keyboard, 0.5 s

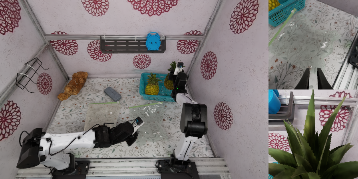R 294 600 702, 8 -1 100, 100 0 -8, 40. L 17 708 283, 61 66 43, 58 0 -82, 15. Camera 883, 0 76 64, 100 0 0

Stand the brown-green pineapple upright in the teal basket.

R> d1 f83 w2 x40
